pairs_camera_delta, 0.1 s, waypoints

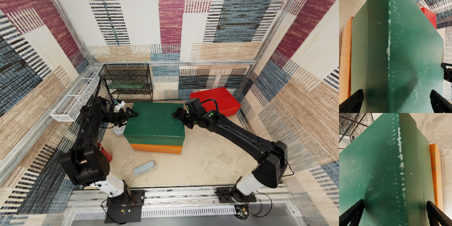R 60 34 704, -47 4 88, 77 51 39, 91. L -224 32 695, 70 8 71, 66 -45 -60, 93. Camera 796, -1 -63 -78

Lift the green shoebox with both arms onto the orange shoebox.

R: position x=-18 y=-2 z=+6 rotation rx=+3.5 ry=-3.2 rz=+5.6 grip=+1 | L: position x=+10 y=+15 z=+12 rotation rx=-2.9 ry=+6.3 rz=-1.7
